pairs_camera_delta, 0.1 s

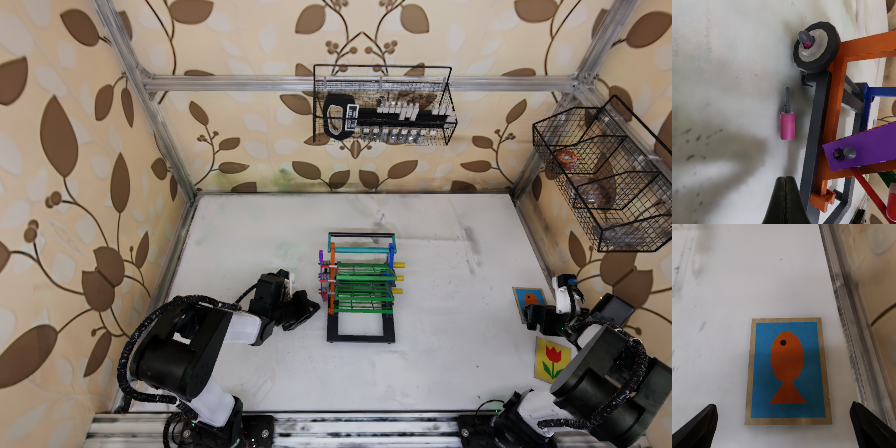R 540 226 901, 5 -8 100, 100 7 -4, 93. L -56 223 938, 65 6 75, 63 -59 -50, 0. Camera 898, 0 -63 -77

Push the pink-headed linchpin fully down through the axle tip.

R: position x=+0 y=+0 z=+0 rotation rx=+0.0 ry=-0.1 rz=+0.0 grip=+1 | L: position x=+0 y=-4 z=+1 rotation rx=+1.1 ry=-0.3 rz=-0.1
